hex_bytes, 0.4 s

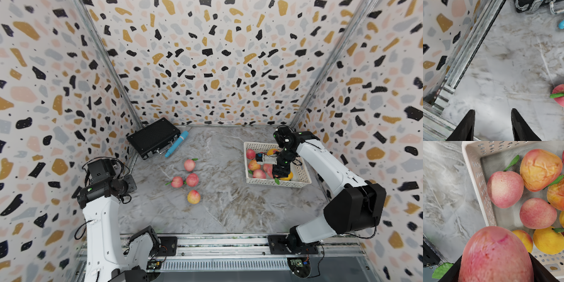R 324 632 342, 1 100 1, 30 -1 95, 64. L -359 615 253, -25 87 42, 86 -1 51, 40. Camera 790, 1 77 64, 100 -2 0

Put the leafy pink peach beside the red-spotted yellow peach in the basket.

5B09AA86381080080C815800800800800800800933
